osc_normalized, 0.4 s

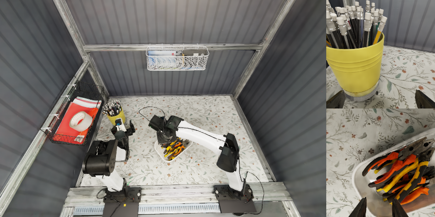R 261 63 148, 23 8 -97, 18 -98 -4, 33. L 398 342 117, 96 21 -16, 23 -97 6, 89. Camera -89 76 884, 62 -1 -78, -2 -100 -1

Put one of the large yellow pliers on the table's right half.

[0.135, -0.186, 0.003, 0.117, 0.008, -0.404, 0.25, 0.000, 0.000, 0.000, 0.000, 0.000, 0.000, -1.00]
